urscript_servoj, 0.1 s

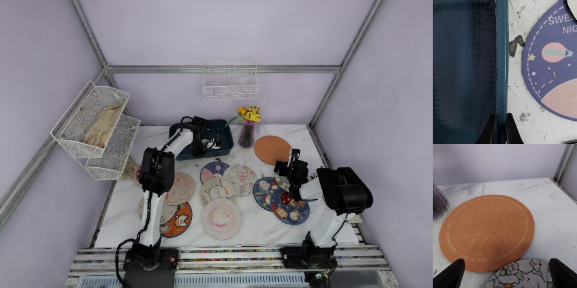R joints 1 104 27 55 7 5, 418 -311 65, 92 -10 -39, -12 -99 -2, 92. L joints -19 130 110 -54 8 63, 472 117 70, 22 -22 -95, -97 -13 -19, 9. Camera -131 58 877, 64 -1 -77, -2 -100 0
servoj([0.0182, 1.8093, 0.4631, 0.9518, 0.1242, 0.0948]) # right
rq_move(0) # right
servoj([-0.3363, 2.2678, 1.9115, -0.9375, 0.1362, 1.1056]) # left
rq_move(230) # left

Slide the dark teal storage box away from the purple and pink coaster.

servoj([-0.3359, 2.2696, 1.9201, -0.9458, 0.1360, 1.1062]) # left
rq_move(193) # left
